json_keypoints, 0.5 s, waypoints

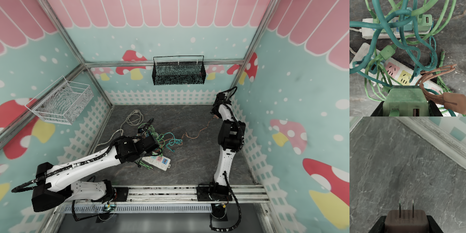R 542 -448 92, 40 -34 -85, -76 -64 -11, 40. L 211 100 170, 51 6 -86, 10 -99 -1, 40. Camera -58 -76 795, 63 0 -77, -1 -100 0
{"right": {"points": [493.6, -407.8, 194.2, 565.0, -429.1, 95.4, 519.2, -467.7, 89.0]}, "left": {"points": [149.8, 92.9, 273.3, 214.2, 70.2, 170.1, 208.0, 130.1, 170.6]}}

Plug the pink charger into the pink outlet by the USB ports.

{"right": {"points": [493.6, -407.8, 194.2, 549.7, -442.0, 93.3, 534.5, -454.8, 91.2]}, "left": {"points": [83.6, 111.1, 272.5, 155.8, 102.7, 176.4, 156.0, 122.7, 177.0]}}
